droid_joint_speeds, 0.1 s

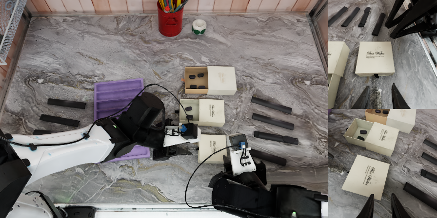R joints 75 52 23 -38 42 51, 155 -162 80, 71 11 -69, 23 -97 8, 27. L joints -46 97 42 8 38 30, 189 -48 70, -8 -82 -57, -100 7 4, 33. Camera 29 8 693, 40 1 -92, 0 -100 -1

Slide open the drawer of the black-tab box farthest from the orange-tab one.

[0.01, 0.03, 0.00, -0.01, -0.01, 0.03, 0.72, 0.00, -0.01, 0.00, 0.00, 0.00, 0.03, 0.64]
